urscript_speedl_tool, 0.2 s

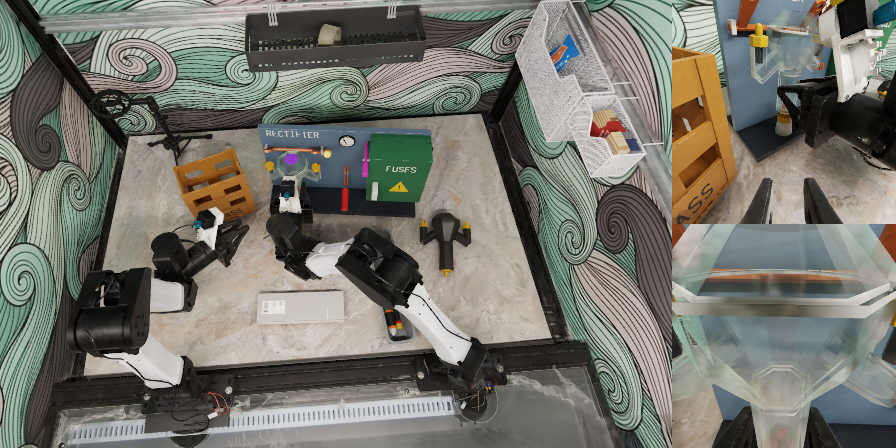R -113 882 559, 5 6 100, 100 1 -5, 34. L -238 875 444, 68 15 71, 73 -8 -68, 23. Camera 992, -1 89 46, 100 1 0

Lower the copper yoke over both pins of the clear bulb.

speedl(in_tool([0.000, 0.000, 0.000, 0.00, 0.00, 0.00]), a=5) # right
rq_move(193) # right
speedl(in_tool([0.000, 0.000, 0.000, 0.00, 0.00, 0.00]), a=5) # left
rq_move(194) # left
